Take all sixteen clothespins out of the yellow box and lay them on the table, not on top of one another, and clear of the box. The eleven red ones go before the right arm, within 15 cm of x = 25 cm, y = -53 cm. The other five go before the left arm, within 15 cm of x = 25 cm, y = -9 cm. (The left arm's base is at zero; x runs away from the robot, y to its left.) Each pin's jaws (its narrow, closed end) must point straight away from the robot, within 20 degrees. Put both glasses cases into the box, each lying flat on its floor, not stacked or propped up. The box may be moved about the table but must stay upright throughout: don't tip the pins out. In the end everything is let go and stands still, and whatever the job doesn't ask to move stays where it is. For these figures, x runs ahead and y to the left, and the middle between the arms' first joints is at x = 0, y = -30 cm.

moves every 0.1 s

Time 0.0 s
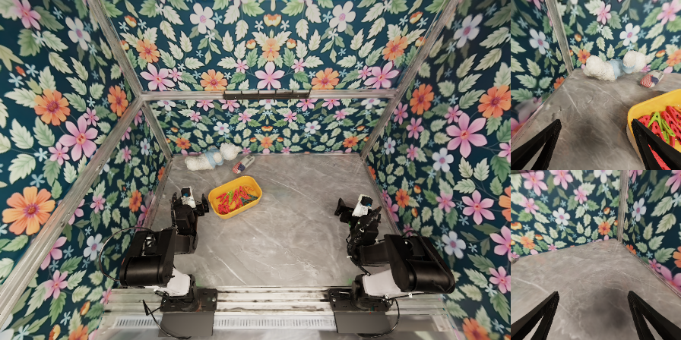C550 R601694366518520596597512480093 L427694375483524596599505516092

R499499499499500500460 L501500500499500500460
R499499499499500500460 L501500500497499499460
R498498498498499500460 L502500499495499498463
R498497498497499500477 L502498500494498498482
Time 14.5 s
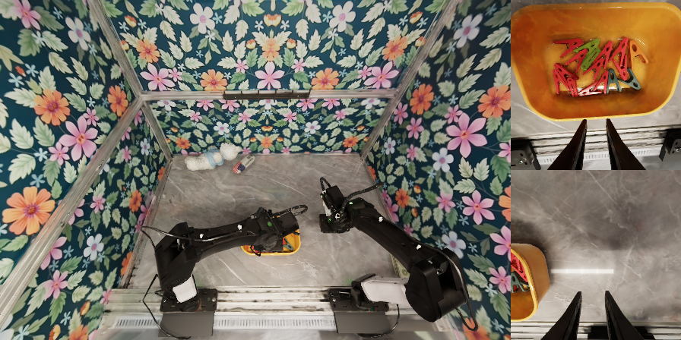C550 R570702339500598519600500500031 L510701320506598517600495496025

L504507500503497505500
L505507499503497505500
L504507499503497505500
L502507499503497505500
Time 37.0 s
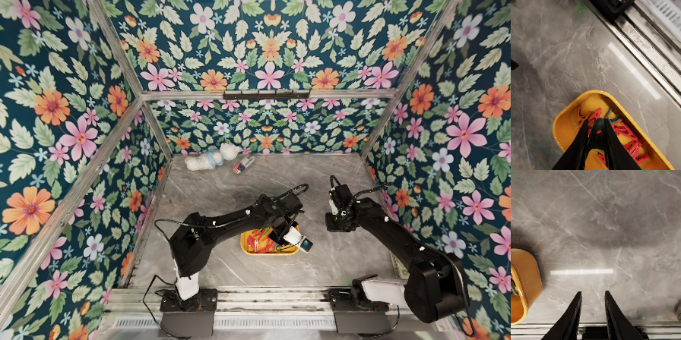C550 R578701340501598519600500496031 L530697322540591488437517424020

R532500497501496500500 L469497510496473501490
R530501497500495500500 L470502512496471500490
R529501496500495500500 L473503513496470499490
R529501496500494500500 L474501514497470498490
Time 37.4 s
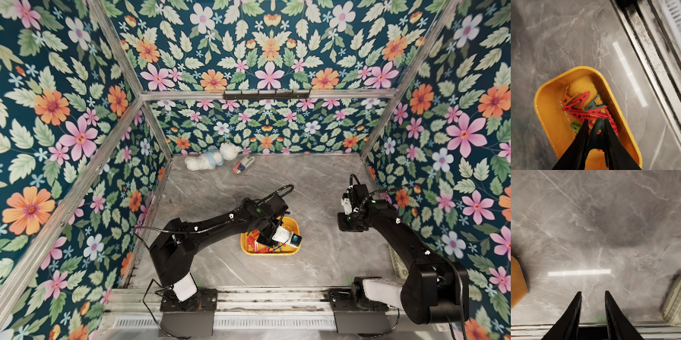C550 R590701340501598519600500495031 L519698323540592494459511409020

R529501496500494500500 L475500516498469497490
R529501496500494500500 L476499516498469497490
R528501497500494500500 L475500516498470497490
R528501498500494500500 L475500516498470497490
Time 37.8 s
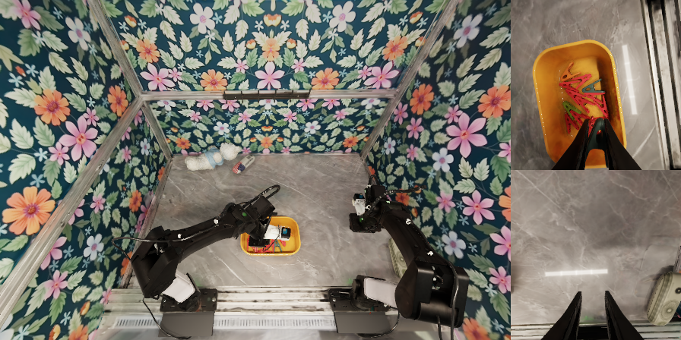C550 R599701339501598520600500495031 L510698324541591502483509402020

R529501499500494501500 L474501515498470496490
R525501501500494501500 L474501515498470496490
R522498503501494501500 L474500515498469496490
R511497505502494500500 L474500516499469496490
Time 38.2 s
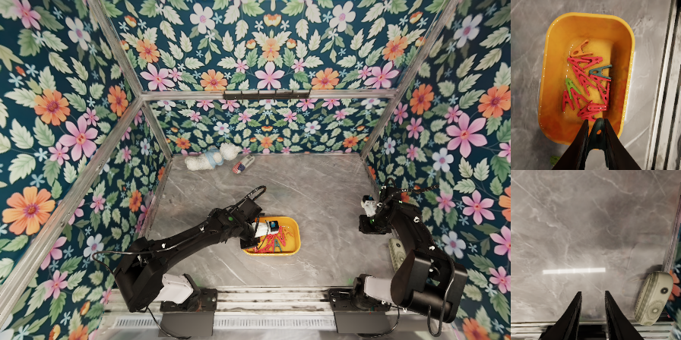C550 R609703337501598517600500496031 L501699326540591511512506401020

R504497505502495500500 L473500515499470496490
R499497504502496500500 L472501515499470496490
R499497504502497501500 L472500515499470496490
R499497504 L472501515499470496490
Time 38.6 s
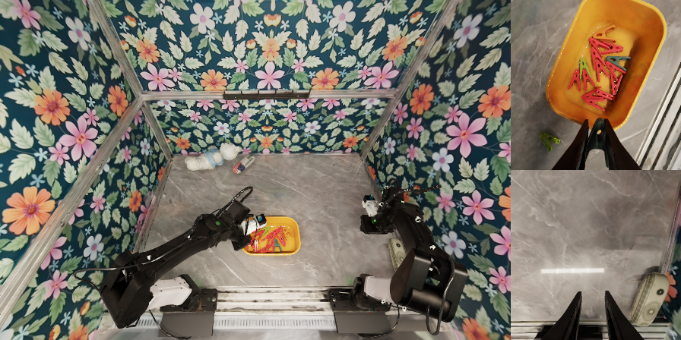C550 R610702338500598518600500498031 L490699328538590521543503410020

R499497504 L471501515500470496490
R499497504 L471501515500470496490
R500498503 L470501515500470495490
L470500515501470495490
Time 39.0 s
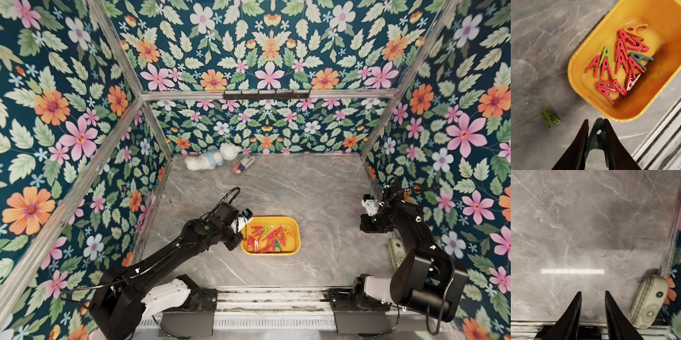C550 R610702339499598519600501500031 L480700330533589530567500426020

L470501514501470496490
L471503513501470496490
L472506514501470496490
L472512513501470496490
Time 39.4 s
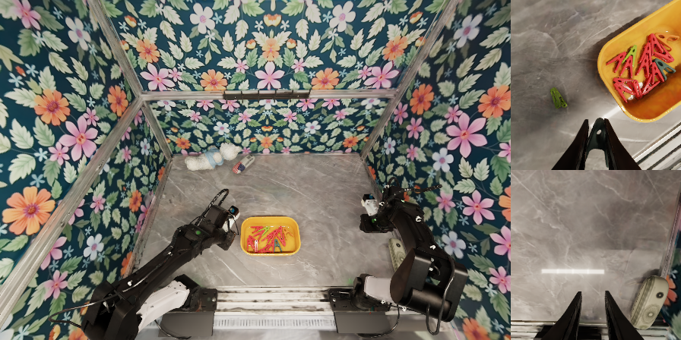C550 R610702339499598519600501501031 L471702332527589537585497447020

L473514514502470496490
L473515514503470496490
L474513516505469496490
L474513517505469496490
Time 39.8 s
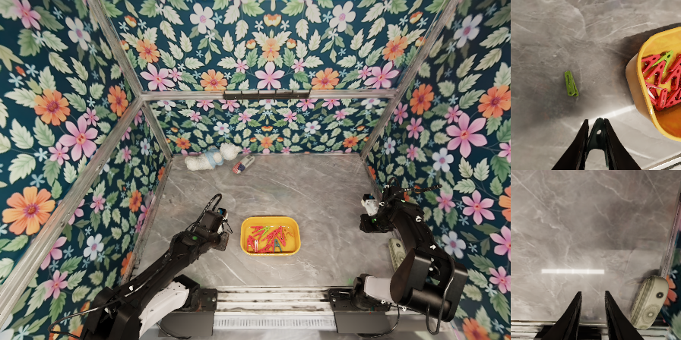C550 R610702339499598519600501500031 L463708332518589543596494473020

L473513517505469496490
L477516516502474499490
L482517514499479501490
L488514513498485502490
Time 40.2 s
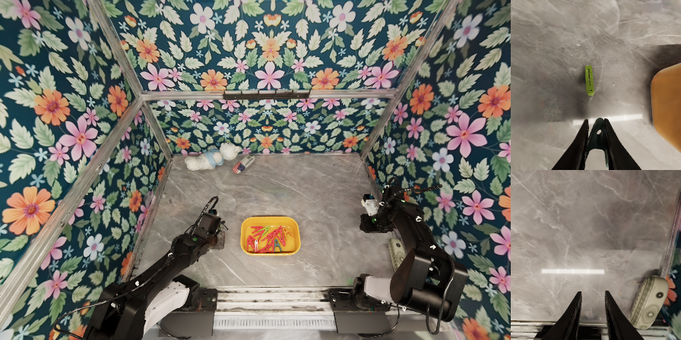C550 R610702339499598519600501500031 L457714334508590544600493495020

L491513511497490503490
L494510510497493503490
L496508511498495503490
L497505511499496503490
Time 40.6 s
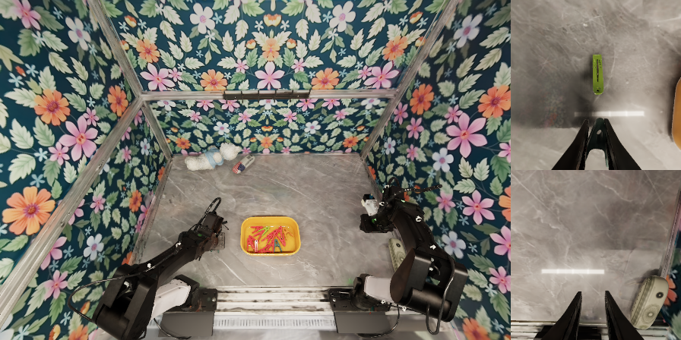C550 R610702339499598519600501500031 L455720333503593536600496500020

L498502513500497503490
L499501515500497503490
L499502515499497503490
L499501513500498502490
